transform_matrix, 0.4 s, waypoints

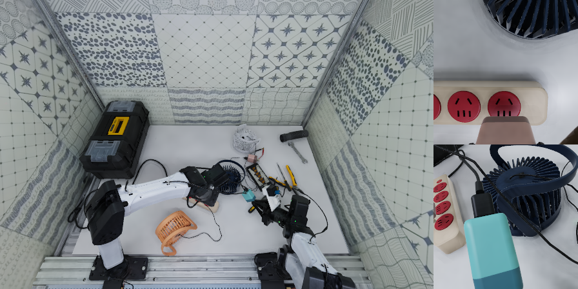R 224 -214 84, 60 71 -38, 64 -70 -30, 6. L 243 -16 102, 25 -9 -96, -41 -91 -2, 40. Camera -100 -50 884, 62 0 -78, 0 -100 0
right matrix: 0.476 0.644 0.598 0.224 0.063 -0.704 0.708 -0.214 0.877 -0.300 -0.375 0.084; gripper: 0.006
left matrix: 0.878 -0.408 0.251 0.243 -0.398 -0.913 -0.092 -0.016 0.266 -0.019 -0.964 0.102; gripper: 0.040

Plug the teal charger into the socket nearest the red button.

right matrix: 0.477 0.644 0.598 0.222 0.012 -0.685 0.728 -0.218 0.879 -0.340 -0.334 0.098; gripper: 0.000
left matrix: 0.877 -0.409 0.251 0.243 -0.399 -0.912 -0.092 -0.016 0.267 -0.019 -0.964 0.103; gripper: 0.000
